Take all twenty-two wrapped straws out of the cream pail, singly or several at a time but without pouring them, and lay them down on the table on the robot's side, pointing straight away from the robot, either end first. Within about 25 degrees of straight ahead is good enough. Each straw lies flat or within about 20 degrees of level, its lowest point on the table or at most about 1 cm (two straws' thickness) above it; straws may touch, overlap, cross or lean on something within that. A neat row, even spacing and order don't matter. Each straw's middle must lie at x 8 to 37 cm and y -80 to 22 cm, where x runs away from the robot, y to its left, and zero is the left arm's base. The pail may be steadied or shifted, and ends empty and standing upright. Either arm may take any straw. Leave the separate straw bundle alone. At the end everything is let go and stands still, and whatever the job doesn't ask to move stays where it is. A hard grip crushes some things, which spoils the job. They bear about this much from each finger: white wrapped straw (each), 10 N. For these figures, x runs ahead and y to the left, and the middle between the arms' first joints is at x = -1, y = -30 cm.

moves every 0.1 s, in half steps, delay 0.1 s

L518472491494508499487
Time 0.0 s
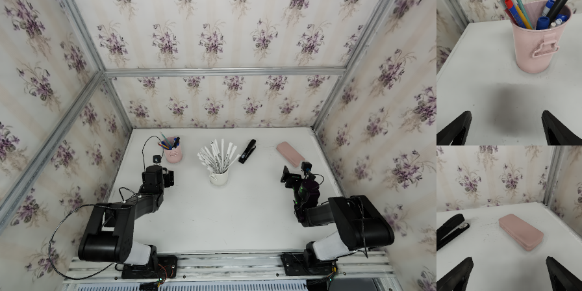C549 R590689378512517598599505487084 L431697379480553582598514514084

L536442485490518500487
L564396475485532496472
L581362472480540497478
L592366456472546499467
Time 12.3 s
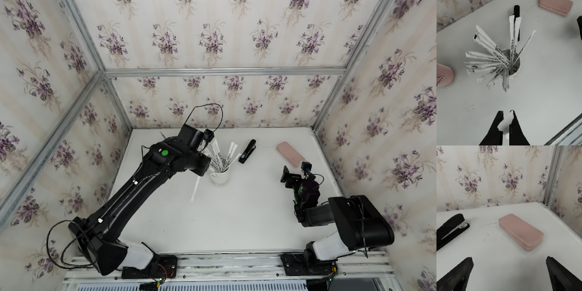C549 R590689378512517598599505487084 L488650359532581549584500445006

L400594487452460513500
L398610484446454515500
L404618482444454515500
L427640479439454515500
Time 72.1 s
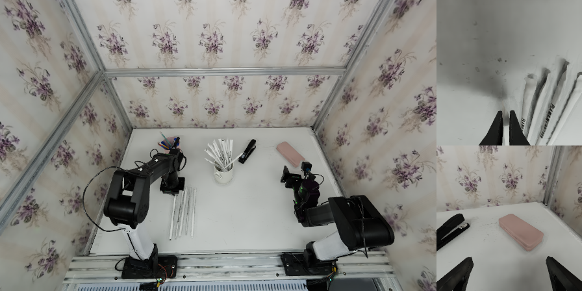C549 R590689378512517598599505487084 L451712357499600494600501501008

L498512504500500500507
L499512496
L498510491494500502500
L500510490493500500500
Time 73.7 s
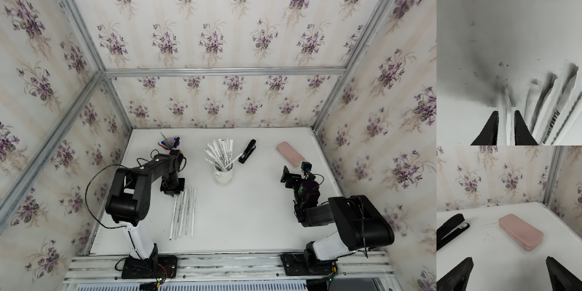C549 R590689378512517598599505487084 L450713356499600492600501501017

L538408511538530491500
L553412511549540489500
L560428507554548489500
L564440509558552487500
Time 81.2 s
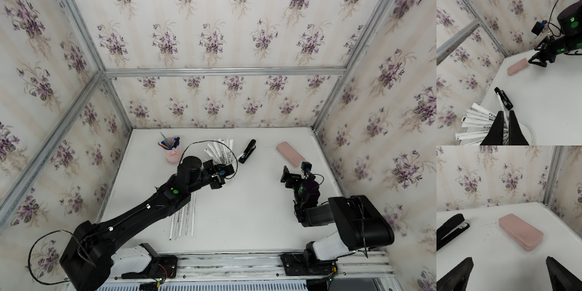C549 R590689378512517598599505487084 L515648354582523553534554423005

L490422423480492513500
L497436442474484515500
L500450463465476516500
L497484500452462519500
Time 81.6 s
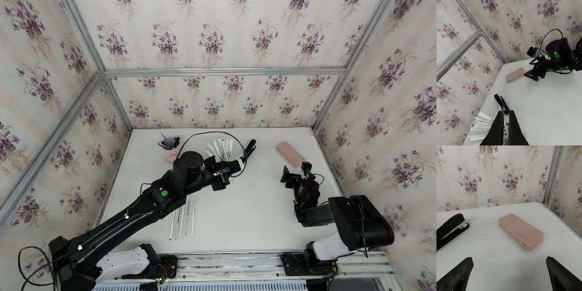C549 R590689378512517598599505487084 L518627343582525552535550421005

L493522528440452523500
L463570548434446525500
L435596551431444524500
L404612549431444521500
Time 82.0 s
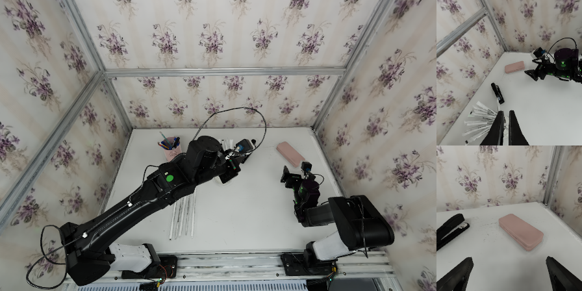C549 R590689378512517598599505487084 L520624347569542559549533419005

L389610553433444517500
L389608548434446515500
L397606542435450513500
L414592529443460510500
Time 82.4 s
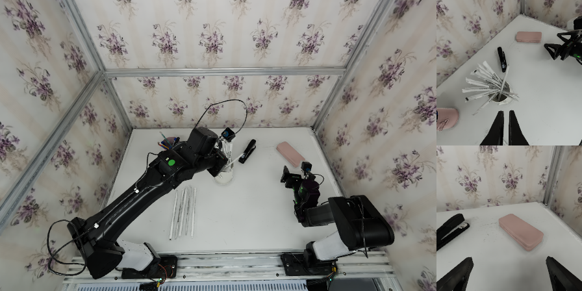C549 R590689378512517598599505487084 L504638359546565560571514431005

L429578515450468507500
L455552496465482504500
L476528485477492502500
L490514480487500502500
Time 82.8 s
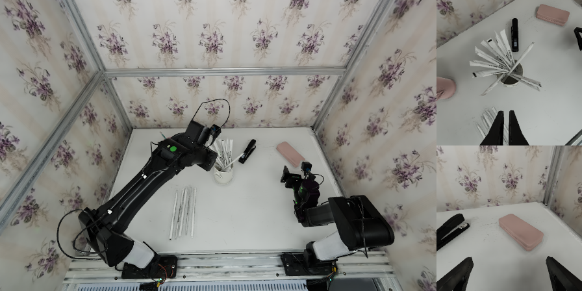C549 R590689378512517598599505487084 L494648364534578553582503443005

L494508482491502502500
L494510485492502503500
L492510486492502503500
L494508489494502502500
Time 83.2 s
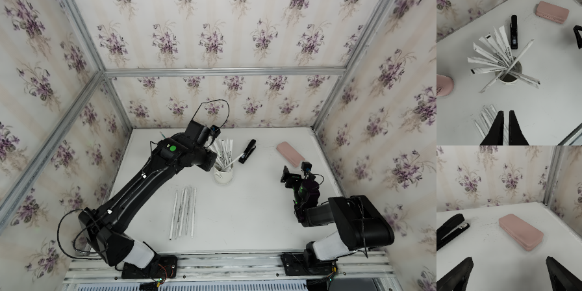C549 R590689378512517598599505487084 L494648363534579551582501443005

L495506494
L498502497
hold
hold
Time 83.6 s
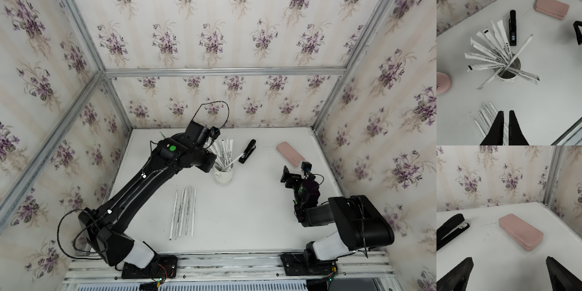C549 R590689378512517598599505487084 L494649362534580549582500442005

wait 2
L527504512506506508500
L554510525509512516500
L593516545518520527507
L620524557522526536507
L621534565527526540510
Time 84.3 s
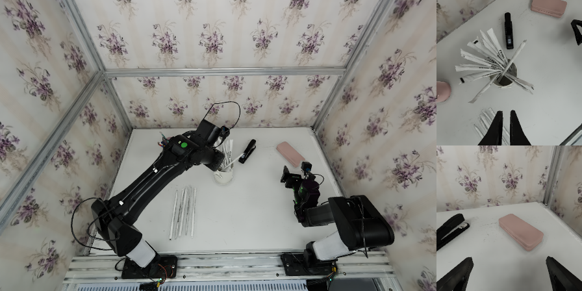C549 R590689378512517598599505487084 L503651366532581549577507437009

L609542569530524540506
L579560566528520534511
L561570565526516528508
L539570556520512520508
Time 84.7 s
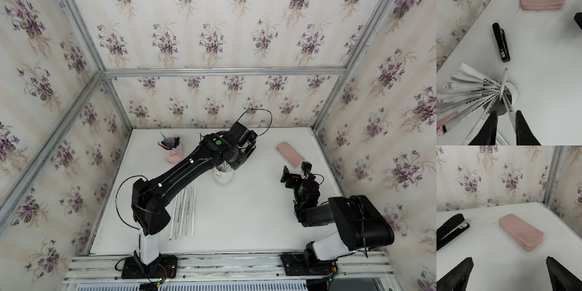C549 R590689378512517598599505487084 L521660374525581552564526428022

L529568548518508514500
L518550531512506509500
L513530520509504506500
L511514514507502502500
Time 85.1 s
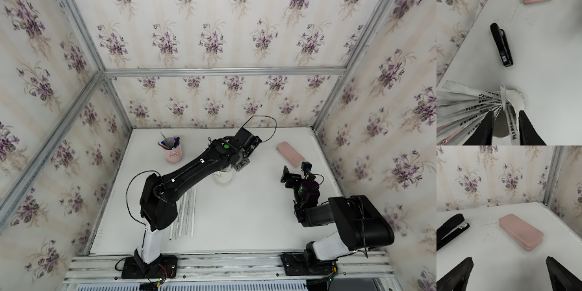C549 R590689378512517598599505487084 L524669380522580555559534427028

L507512510507500502500
L505514506
L504516505
L502512503
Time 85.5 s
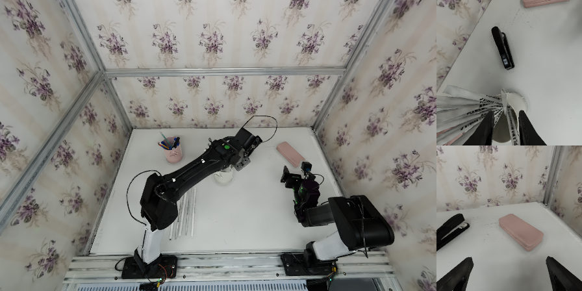C549 R590689378512517598599505487084 L524669381523579557559536427028

L504510502
L503510500
L503508498
L503504498
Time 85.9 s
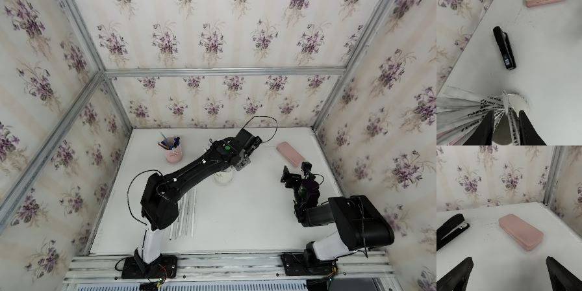C549 R590689378512517598599505487084 L525670382522578558559537428028

hold
hold
hold
hold
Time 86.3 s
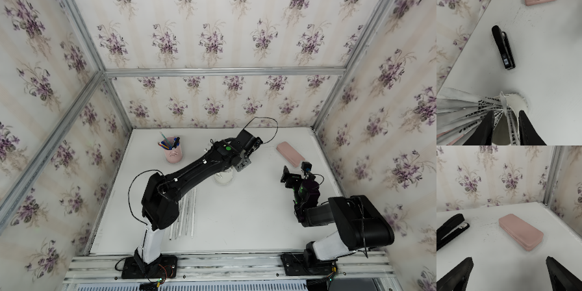C549 R590689378512517598599505487084 L525670381521578558559537428028

hold
L500506510
L498512521
L502526533
L508532541
L511528544
L512520543502500493500
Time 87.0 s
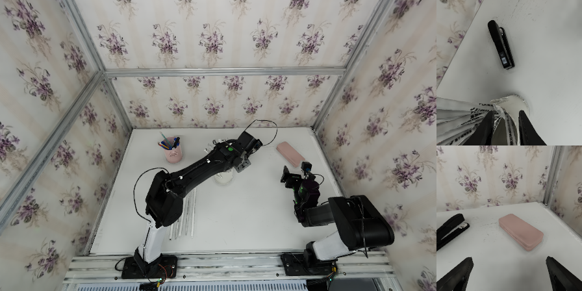C549 R590689378512517598599505487084 L525677384519580557557538427028

L513500530504502492481
L511484522504502492481
L506478515504502492491
L505480514504502492500
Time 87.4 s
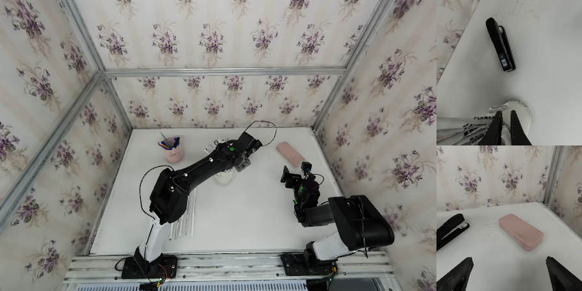C549 R590689378512517598599505487084 L526681387519580557557538427008

L503486510502500493500
L502488509
L500490507
L501490504
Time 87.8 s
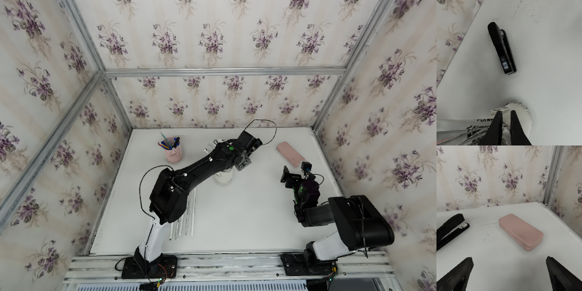C549 R590689378512517598599505487084 L527680388521579557558538427008

L502490503
L501492502
L501492502
L500496500
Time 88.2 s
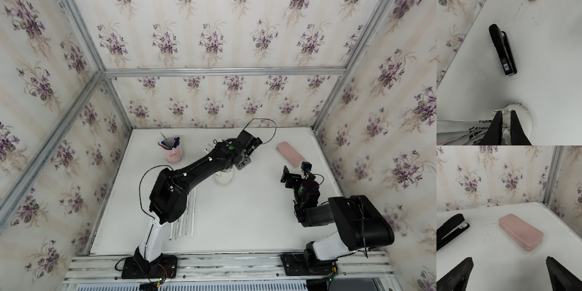C549 R590689378512517598599505487084 L527679389522579558558537427008

L500496500
hold
L500496500
hold
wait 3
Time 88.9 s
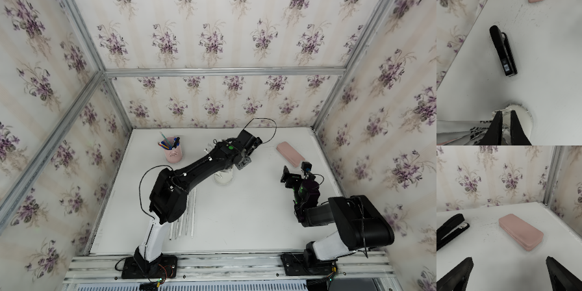C549 R590689378512517598599505487084 L527679389522579558558537428008

L499500498498500501507
L499500498498500501507
L499500498498500501496
L496506498498500501492
L495508496
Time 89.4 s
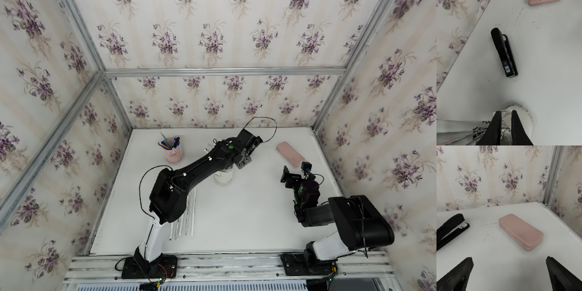C549 R590689378512517598599505487084 L528678389523578558558537428008

L496508495
L495508496
L495508496
L496508495
L496508495
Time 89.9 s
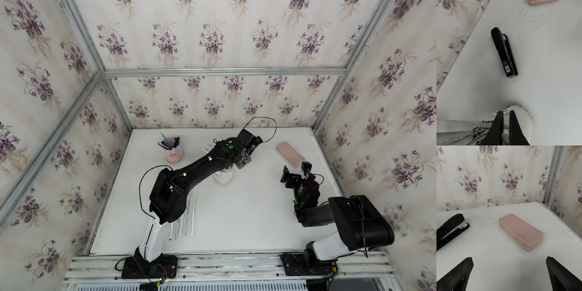C549 R590689378512517598599505487084 L527678389523578558558537428005

L496508495
L496506495
L496506495
L496506495
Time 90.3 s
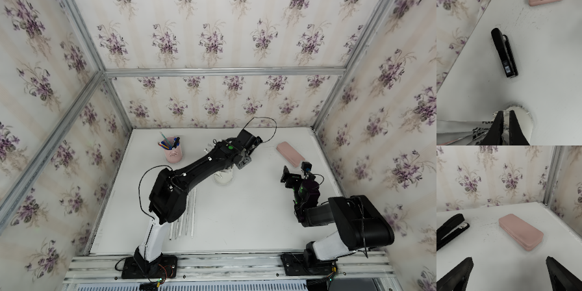C549 R590689378512517598599505487084 L527678389523578559558537428005

L496506495
L495506496
L498506497
L496506498
L496506498
L496506498
L496504498
L499504498
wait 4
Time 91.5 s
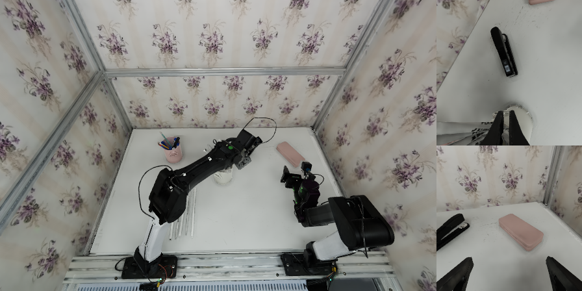C549 R590689378512517598599505487084 L527678389523578558558537428005

hold
L507486502
L513470500
L522434503501500492500
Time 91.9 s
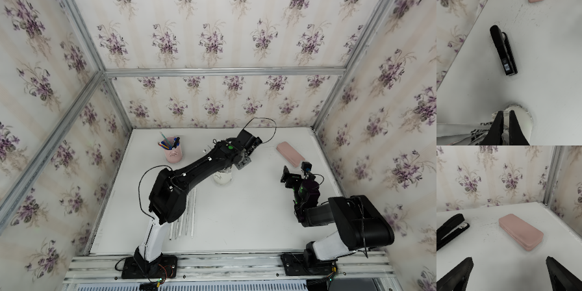C549 R590689378512517598599505487084 L526678388521579557558537427005

L534404509506500481500
L529374508509500468500
L516360505507500460500
L487354500507500452500
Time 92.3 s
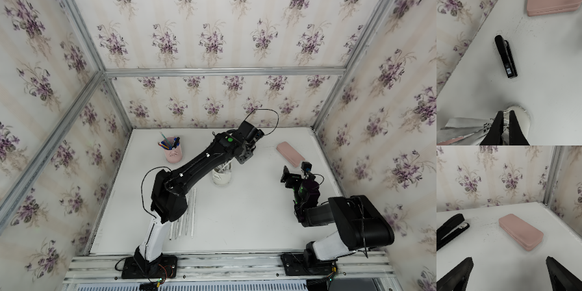C549 R590689378512517598599505487084 L528667388526579556560532427005

L463330498509500446500
L447304492515500436500
L446294488517502432500
L448316474515504439500
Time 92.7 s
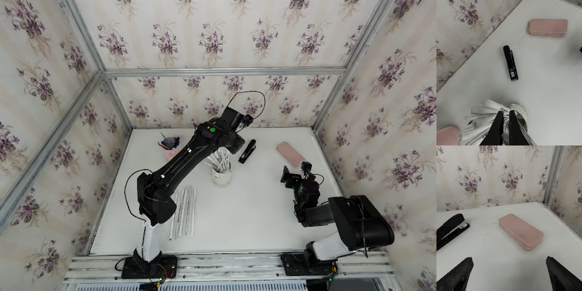C549 R590689378512517598599505487084 L519649388539573556569517429005

L452338466514504445500
L449384435507502462500
L441414411500500477500
L441464401495494494500
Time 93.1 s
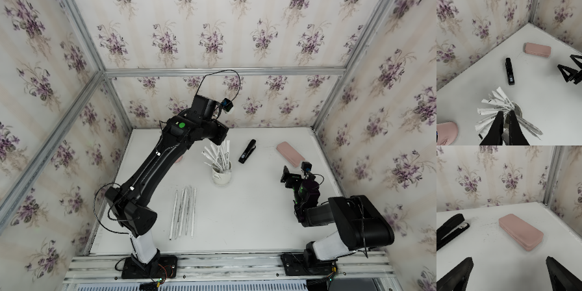C549 R590689378512517598599505487084 L507631382551564557573502432005

L443504403491490504500
L452560426484486515500
L463594450480482520500
L478594474483482520500
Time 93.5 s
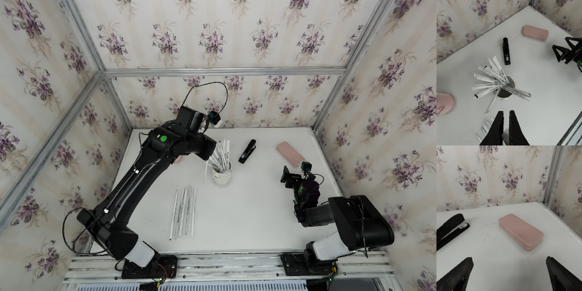C549 R590689378512517598599505487084 L496636365545573551577498436005

L485578486489484516500
L496526501502488506500
L503490510512492499500
L511464514518496494500
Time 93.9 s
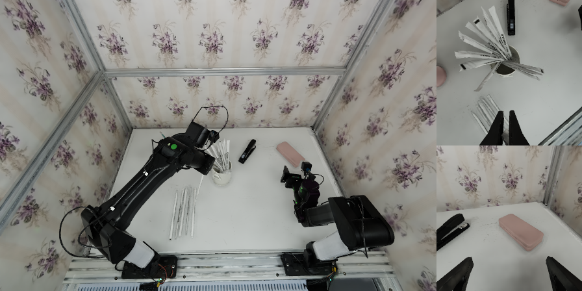C549 R590689378512517598599505487084 L492653360532585542581498442005

L512462516520500493500
L514462515520500493500
L514462515518502491500
L512466513517502492500
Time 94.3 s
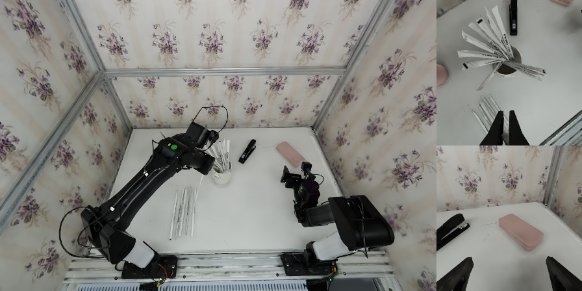C549 R590689378512517598599505487084 L492653360531585543582499443005

L511474512512502493500
L509484508508502497500
L506492505
L504496505
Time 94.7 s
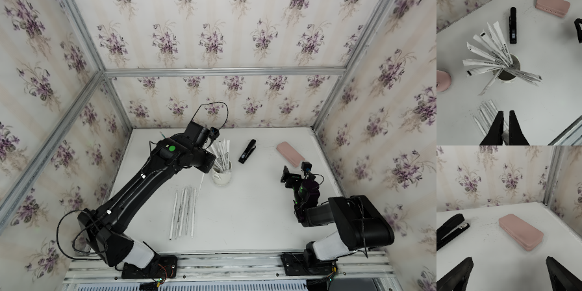C549 R590689378512517598599505487084 L493649362534581548582500443005

L502496503
hold
hold
hold
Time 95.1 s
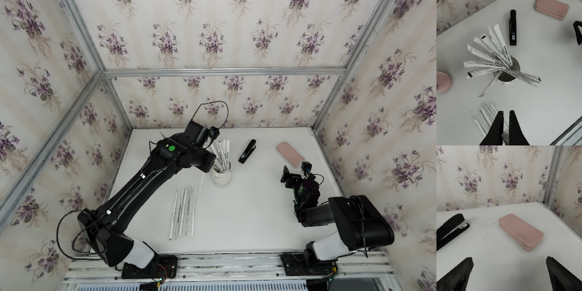C549 R590689378512517598599505487084 L493648362534580549582500443005

L500504500
L500506500
L500506500
L474528495488490504500
L446550488478480507500
L409584478461468512500
L380608470449456515500
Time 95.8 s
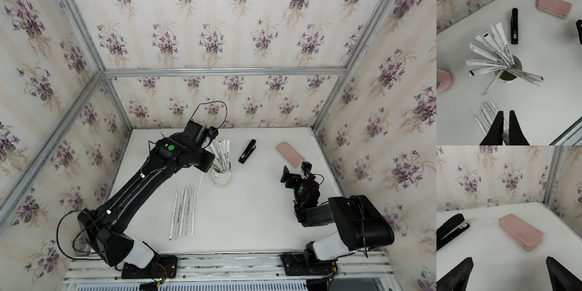C549 R590689378512517598599505487084 L490651362531582547584500445005

L367616459442452516500
L369614451439450515500
L369616448439450515500
L372620446436450515500
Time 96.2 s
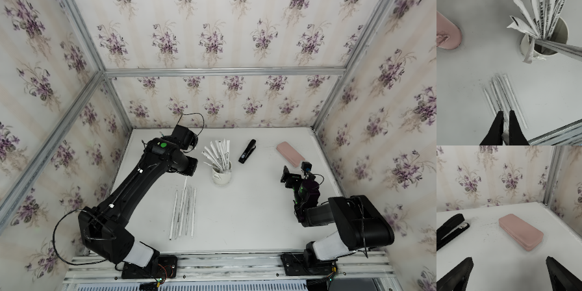C549 R590689378512517598599505487084 L470666360513594532595497468005

L382624446438452514500
L389620448441456514500
L417618459453466510500
L441614471465474506500
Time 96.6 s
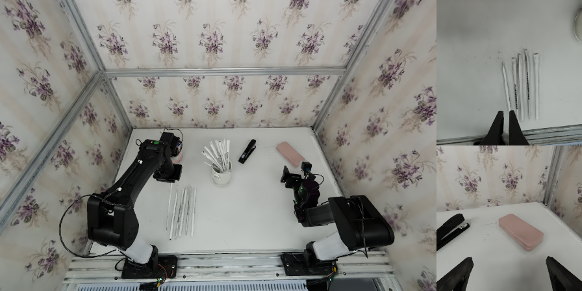C549 R590689378512517598599505487084 L451683357502600507600499492005

L469612488478484504500
L483608508490490503500
L491602514494494502500
L492596516497494502500
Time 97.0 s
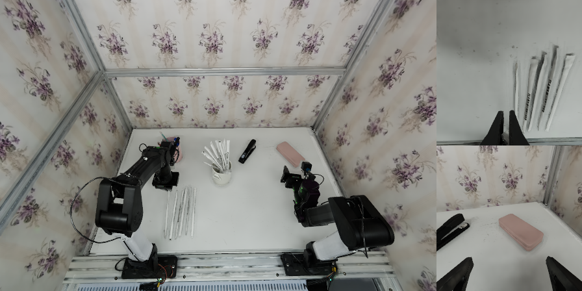C549 R590689378512517598599505487084 L446700356500600496600500498005

L492580509498494501500
L491564504498494501500
L490542497498494501512
L491526492497494502512
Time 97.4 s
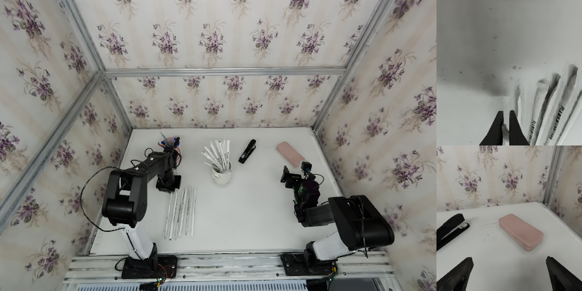C549 R590689378512517598599505487084 L447711359500600496600500498008

L491516484494494502508
L489516476491494502500
L490516473490494503500
L488516471490494503500
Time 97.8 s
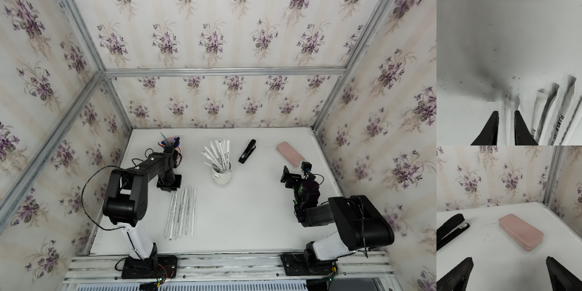C549 R590689378512517598599505487084 L447712361500600499600500498017

L491512474490494503500
L494506482493496500500
L496504488
L497502490
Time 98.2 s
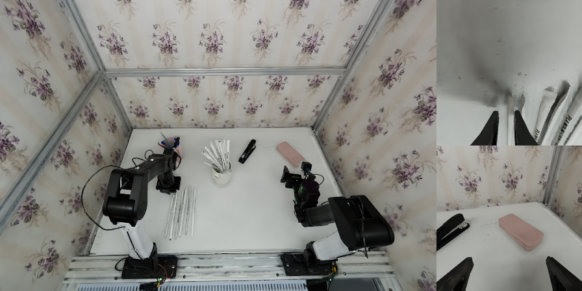C549 R590689378512517598599505487084 L446713359499600496600501501017

L500502493
L501500494
hold
hold
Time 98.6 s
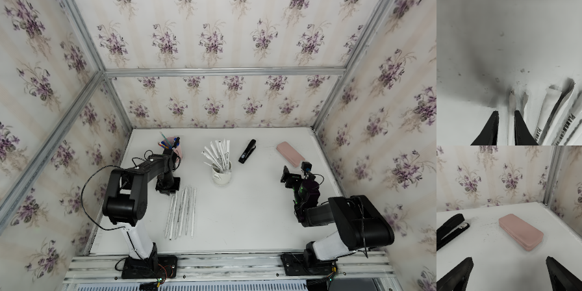C549 R590689378512517598599505487084 L445714358499600495600501501017

hold
L503476500
L504454502502502499500
L510428507511510494500
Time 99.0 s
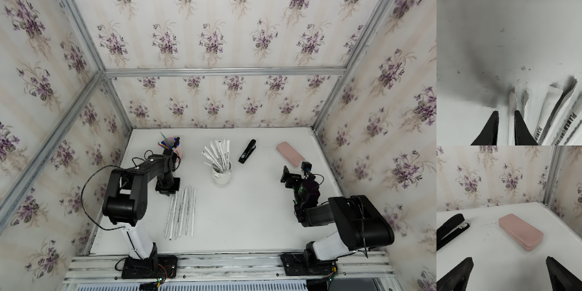C549 R590689378512517598599505487084 L445714357499600493600501501017

L517406520524518489500
L529400526540532480500
L538406531548544474500
L546418531553552471500
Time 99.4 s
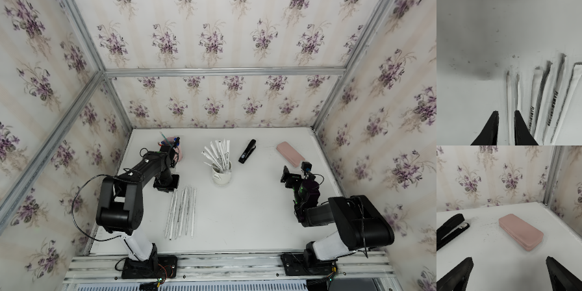C549 R590689378512517598599505487084 L447703358503600502600497494017

L550430533556556468500
L553430538560558467500
L555424544565560467500
L559418549568562464500
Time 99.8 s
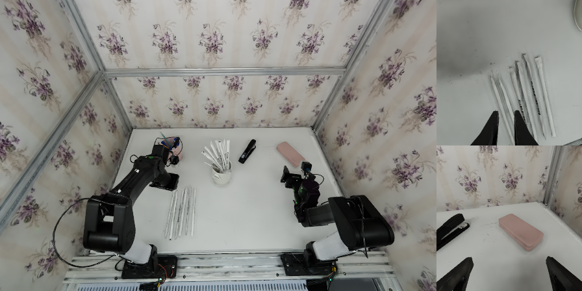C549 R590689378512517598599505487084 L452695358520596520594487470017

L559414549571562465500
L561412545571564465500
L562408543574564465500
L563404541575564464500
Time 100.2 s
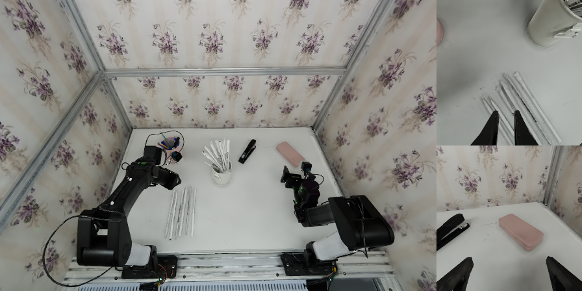C549 R590689378512517598599505487084 L458687362542584535581483444017

L563400538577564463500
L565398537577564463500
L565396534580566463500
L577414533578564464506
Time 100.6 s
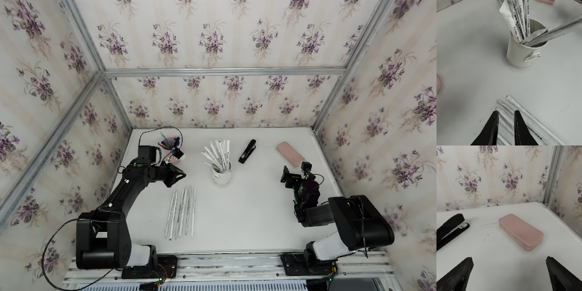C549 R590689378512517598599505487084 L465679366565564541561489422017

L585434534575564464506
L588454531569556469509
L589462529564550472506
L564458519552536479500
